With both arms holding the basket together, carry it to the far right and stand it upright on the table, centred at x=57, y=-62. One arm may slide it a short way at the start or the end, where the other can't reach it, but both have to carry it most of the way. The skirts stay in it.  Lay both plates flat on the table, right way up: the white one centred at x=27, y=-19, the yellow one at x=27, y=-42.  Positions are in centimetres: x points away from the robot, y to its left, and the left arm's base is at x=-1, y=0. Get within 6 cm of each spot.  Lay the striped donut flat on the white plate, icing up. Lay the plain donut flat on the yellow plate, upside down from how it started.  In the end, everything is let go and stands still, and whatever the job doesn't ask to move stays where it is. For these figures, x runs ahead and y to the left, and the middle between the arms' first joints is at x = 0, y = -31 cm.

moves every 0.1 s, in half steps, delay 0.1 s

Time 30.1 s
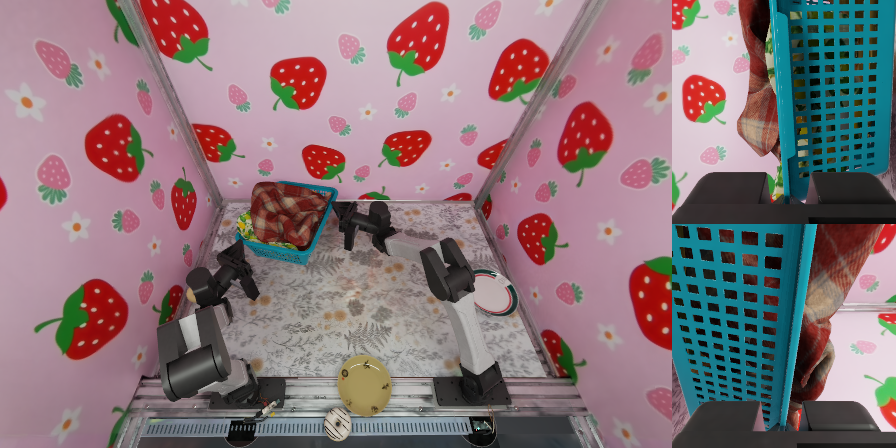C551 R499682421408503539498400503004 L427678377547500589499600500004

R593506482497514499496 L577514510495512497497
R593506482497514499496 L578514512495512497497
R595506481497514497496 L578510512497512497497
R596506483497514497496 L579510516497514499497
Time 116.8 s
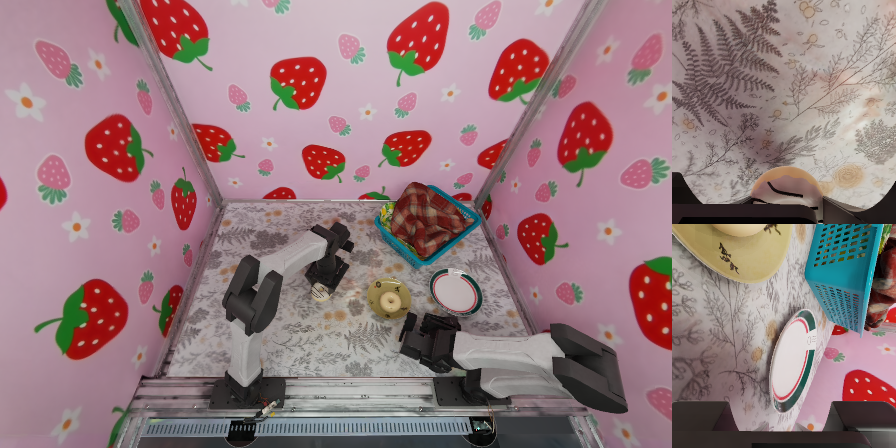C551 R592713324534550579520413546025 L489713348504600508586501449057

L499502498
hold
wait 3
R504510505
R508520510
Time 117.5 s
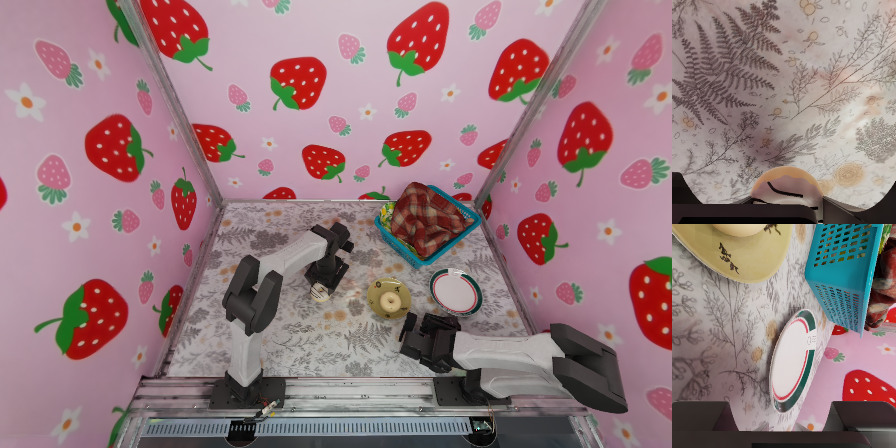C551 R592713324534550580520413546025 L489713347503600507586501449057

R512526517
R517524520496498493500
R518520522494498489500 L499504498
R518518522492496488500 L499504498
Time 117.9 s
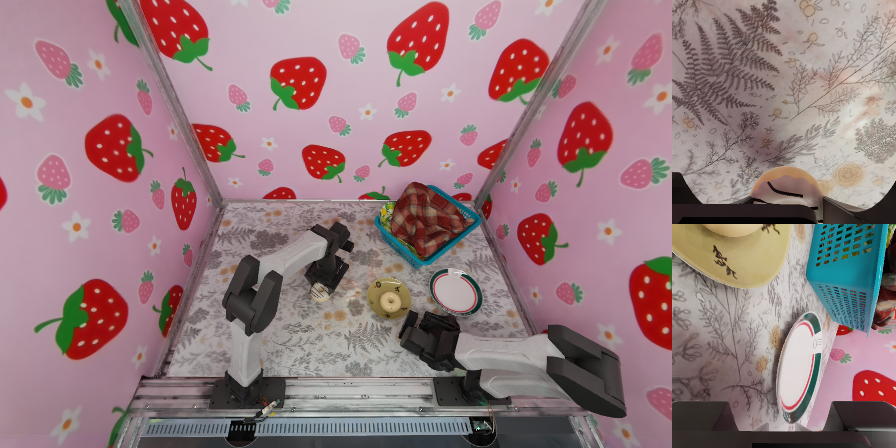C551 R593718327533549580525413543025 L489713348504600507586501449057

R515516520492494488500 L499504498
R516516518489494485500
R516516516489494485500 L499504498
R514514517489494487500
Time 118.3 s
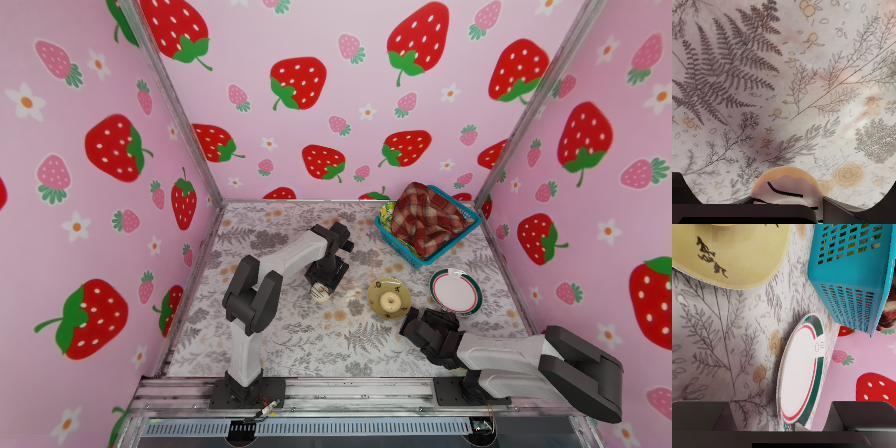C551 R595720331533549581526413542025 L489713348504600507586501449057

R513512515490494489500 L499504498
R513512515490496489500
R511510515492496488500 L499504498
R511510515492496490500 L499504498
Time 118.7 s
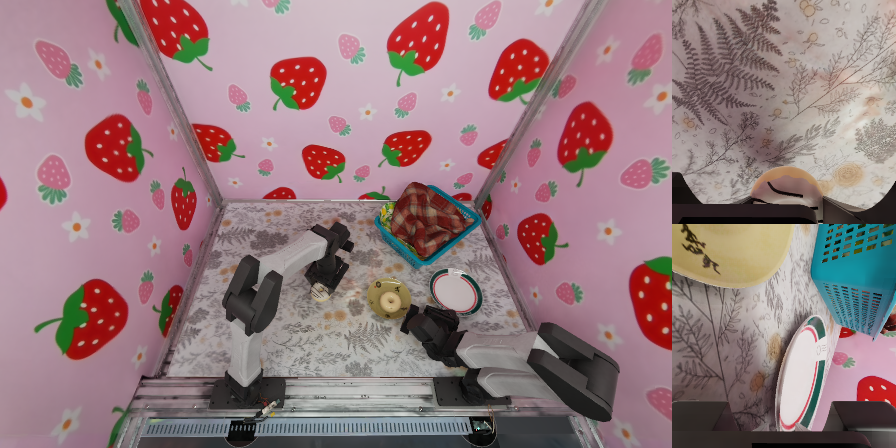C551 R596722334534549580524413543025 L489713348504600507586501449057

R511508515493496492500 L499504498
R511508515491496492500
R511508515491496492500 L499504498
R509510514491496492500 L499504498
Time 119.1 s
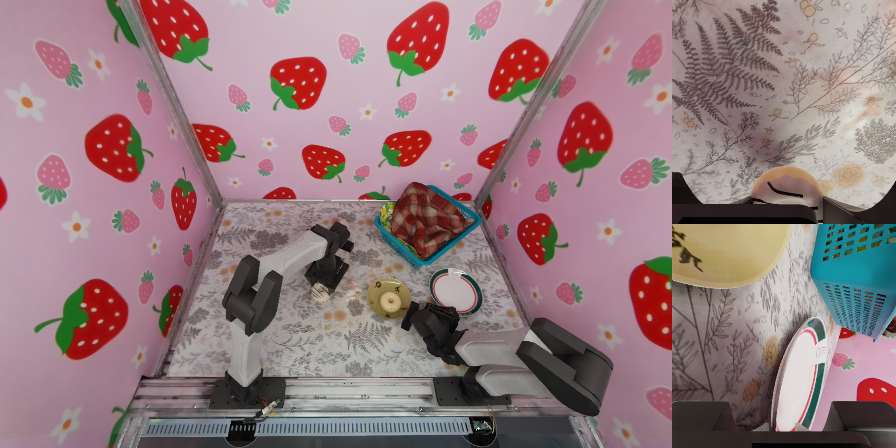C551 R597722336534549580524413543025 L489713348504600507586501449057

R508510512493496492500
R508510512494496494500 L499504498
R509510508494496494500
R505510503494496494500
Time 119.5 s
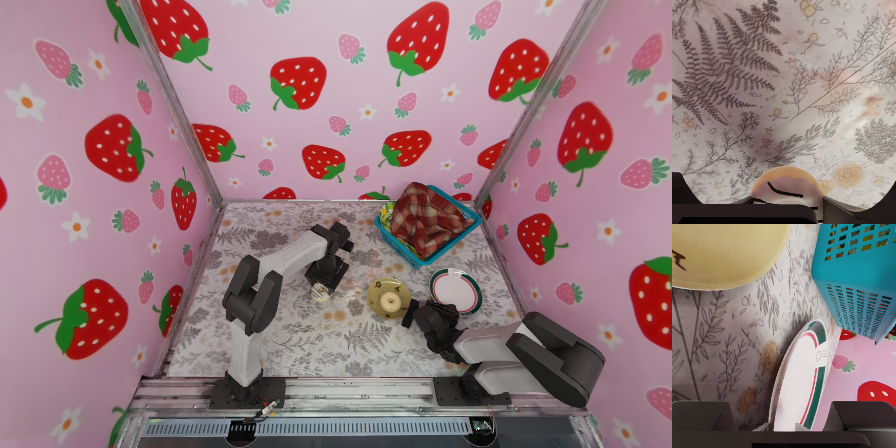C551 R598723339534549580523413544025 L489713348503600507586501449057

R504510501494496494475
R503506501494498496475
R503504501495498497489
hold
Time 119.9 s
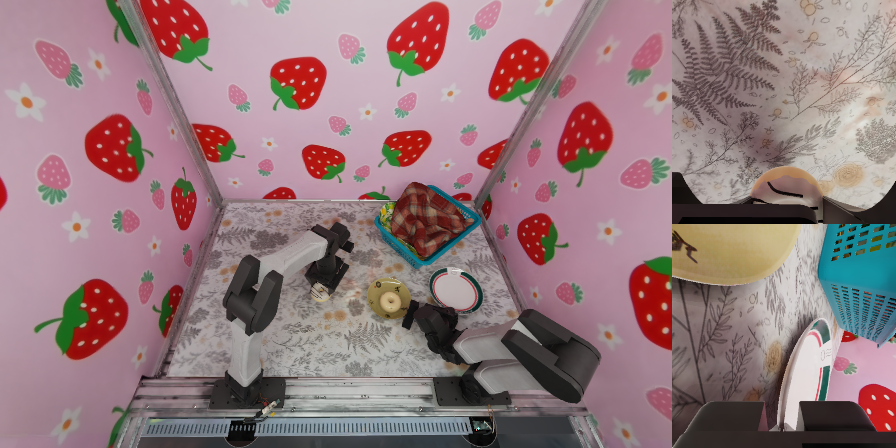C551 R599724339533550580521413545002 L489713347503600507586501449057

hold
hold
R499490504
R497478505
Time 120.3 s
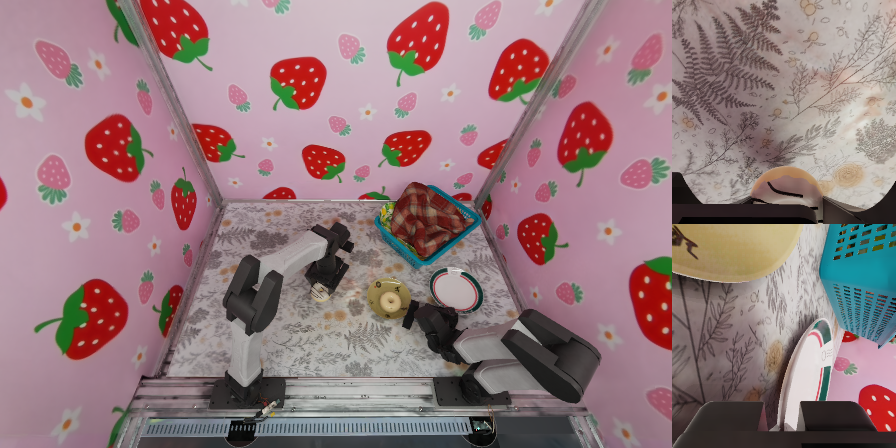C551 R599724339533550580520414546002 L489713347503600507586501449057

R494462508
R489450512
R490438514508500506498
R490426516513502506498
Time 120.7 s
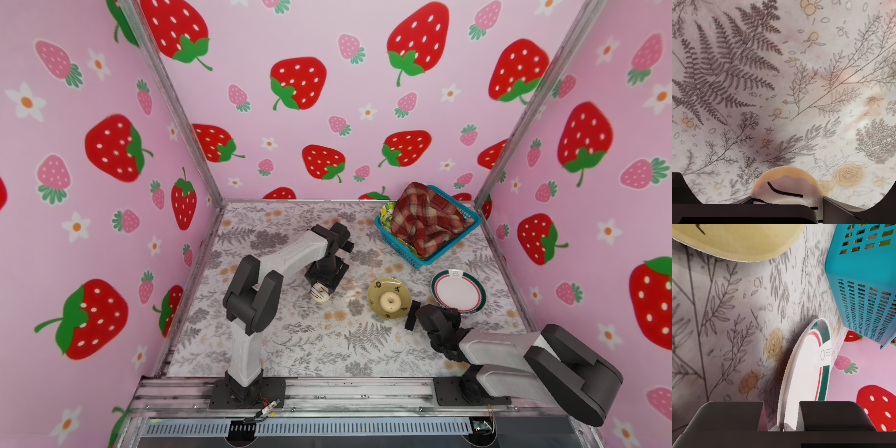C551 R600722337534554577517416552003 L489713347503600507586501449057

R489438518515504508498
R489456518515504506498
R492470515512504504498
R496474512511504503498
